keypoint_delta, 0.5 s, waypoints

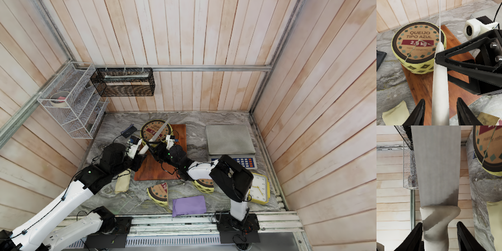R -195 680 421, -86 2 51, -1 100 -5, 42. L -227 673 373, 36 60 72, 89 0 -45, 43. Camera 890, 0 77 63, 100 0 0

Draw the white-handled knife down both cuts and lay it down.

R500500500500523499500478501 L501504508465495521542495482
